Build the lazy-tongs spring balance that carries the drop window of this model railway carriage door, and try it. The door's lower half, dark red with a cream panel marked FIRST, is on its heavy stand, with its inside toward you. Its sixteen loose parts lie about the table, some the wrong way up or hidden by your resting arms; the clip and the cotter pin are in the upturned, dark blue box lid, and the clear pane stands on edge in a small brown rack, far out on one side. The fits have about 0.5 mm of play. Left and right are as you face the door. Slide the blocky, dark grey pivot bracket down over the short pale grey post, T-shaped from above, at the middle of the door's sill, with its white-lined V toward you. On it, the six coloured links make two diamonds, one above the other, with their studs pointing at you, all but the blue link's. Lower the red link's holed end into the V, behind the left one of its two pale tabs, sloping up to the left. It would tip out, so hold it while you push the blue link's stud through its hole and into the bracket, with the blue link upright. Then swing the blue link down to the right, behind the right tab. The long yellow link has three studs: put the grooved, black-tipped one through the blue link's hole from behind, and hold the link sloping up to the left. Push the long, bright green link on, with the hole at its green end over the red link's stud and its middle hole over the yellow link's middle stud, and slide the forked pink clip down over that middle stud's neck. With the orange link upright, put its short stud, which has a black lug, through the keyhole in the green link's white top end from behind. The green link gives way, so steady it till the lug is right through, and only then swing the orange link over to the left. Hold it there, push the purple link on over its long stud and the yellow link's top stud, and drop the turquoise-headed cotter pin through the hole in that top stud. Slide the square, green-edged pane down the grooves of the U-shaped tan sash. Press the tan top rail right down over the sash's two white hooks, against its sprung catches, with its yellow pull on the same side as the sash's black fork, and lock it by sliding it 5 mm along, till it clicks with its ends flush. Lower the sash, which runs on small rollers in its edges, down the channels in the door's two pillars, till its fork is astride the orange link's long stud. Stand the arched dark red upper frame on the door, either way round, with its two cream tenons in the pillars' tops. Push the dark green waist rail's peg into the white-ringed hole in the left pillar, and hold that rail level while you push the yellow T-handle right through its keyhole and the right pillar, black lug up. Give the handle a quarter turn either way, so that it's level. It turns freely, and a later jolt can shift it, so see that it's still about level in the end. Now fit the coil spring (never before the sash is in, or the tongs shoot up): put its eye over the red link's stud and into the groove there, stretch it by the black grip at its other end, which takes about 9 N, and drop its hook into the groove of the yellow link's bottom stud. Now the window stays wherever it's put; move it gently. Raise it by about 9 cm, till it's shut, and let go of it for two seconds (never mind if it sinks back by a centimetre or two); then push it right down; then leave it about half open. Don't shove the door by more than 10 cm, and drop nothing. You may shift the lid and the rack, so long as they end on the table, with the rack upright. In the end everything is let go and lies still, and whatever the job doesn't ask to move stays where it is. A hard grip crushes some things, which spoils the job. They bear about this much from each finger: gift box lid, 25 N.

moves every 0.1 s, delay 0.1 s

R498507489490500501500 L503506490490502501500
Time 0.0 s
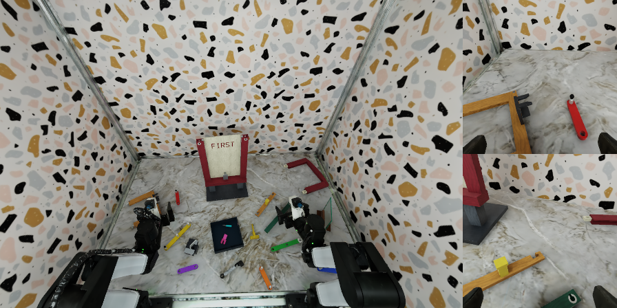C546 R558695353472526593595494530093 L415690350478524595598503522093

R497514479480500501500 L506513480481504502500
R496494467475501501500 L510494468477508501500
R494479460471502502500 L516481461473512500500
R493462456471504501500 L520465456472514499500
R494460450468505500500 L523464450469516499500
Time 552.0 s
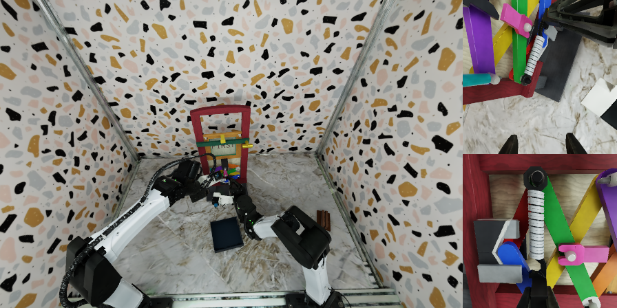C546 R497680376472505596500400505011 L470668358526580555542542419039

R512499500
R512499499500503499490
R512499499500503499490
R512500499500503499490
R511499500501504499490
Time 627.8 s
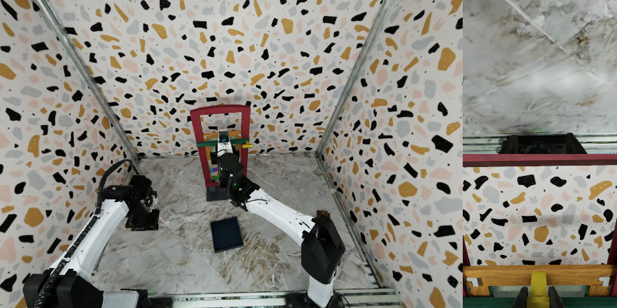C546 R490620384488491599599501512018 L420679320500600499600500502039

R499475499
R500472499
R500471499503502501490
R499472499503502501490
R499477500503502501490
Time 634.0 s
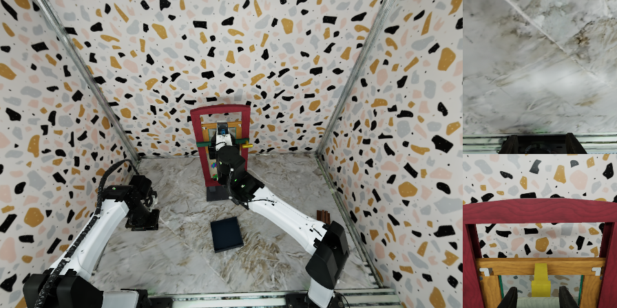C546 R490608377488490599599502512035 L420679320500600499600500502039

R504511466499503499500
R504510473499503499500
R504509478500503499500
R504511483500503498500
R503513485499503497500
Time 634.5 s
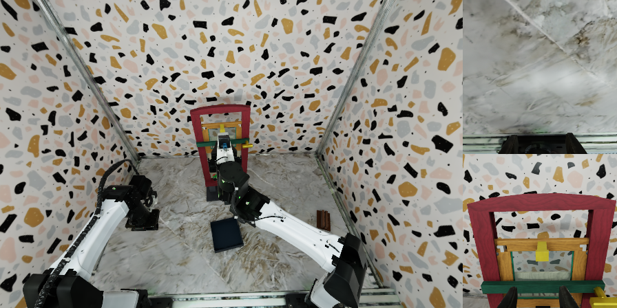C546 R491608365488490599599503513035 L420679320500600499600500502039

R501511486499502497500
R501510488499502498500
R501510492
R501510493
R500511493499501497500
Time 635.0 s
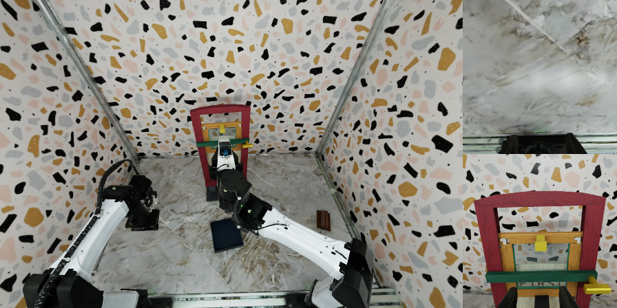C546 R492609360488490599599503512035 L420679320500600499600500502039

R500512492499501497500
R500510491499501497500
R499510494
R499509497
R499510499499501497500
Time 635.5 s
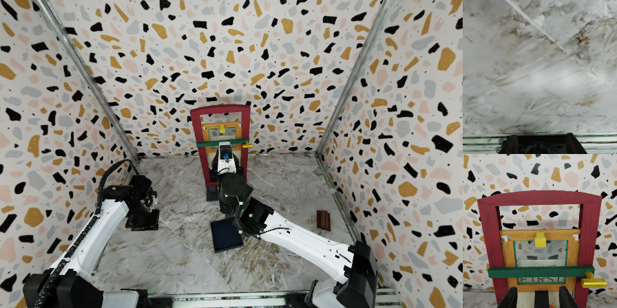C546 R492609357488490599599503512035 L420679320500600499600500502039

R499511500499501497500
R499511500499501497500
R499511500499501497500
R499509500
R499505500
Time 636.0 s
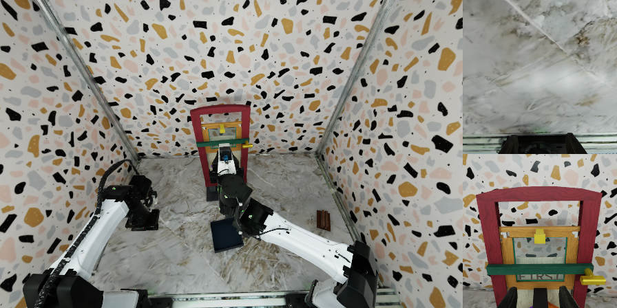C546 R493611357489491599599501511036 L420679320500600499600500502039

R499502500
hold
R499502500
R499502500
R499502500
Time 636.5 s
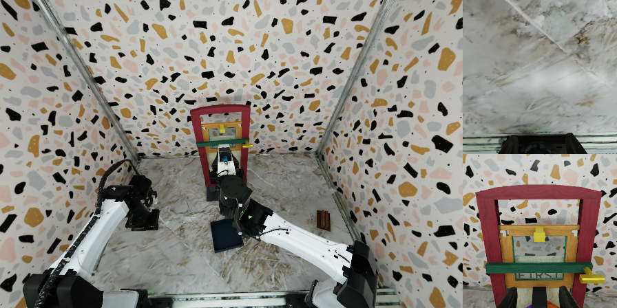C546 R493611357489491599599501511036 L420679320500600499600500502039

hold
hold
hold
hold
hold
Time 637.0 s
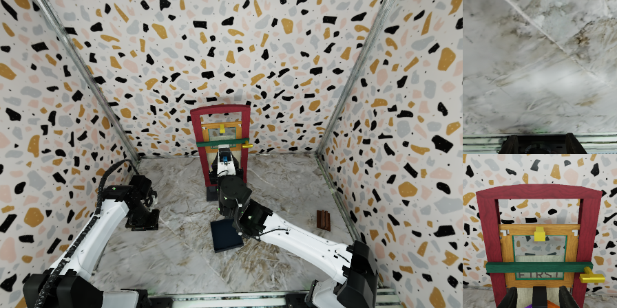C546 R493612356489491599599501511036 L420679320500600499600500502039

hold
hold
hold
hold
hold
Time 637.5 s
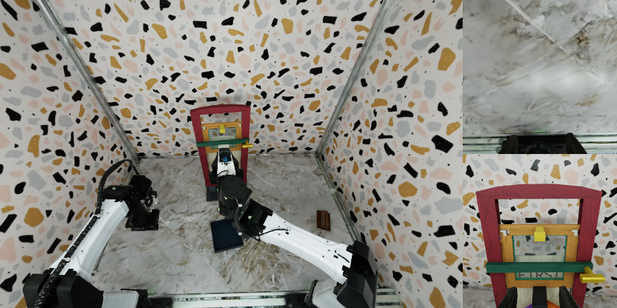C546 R493612356489491599599501511036 L420679320500600499600500502039

done
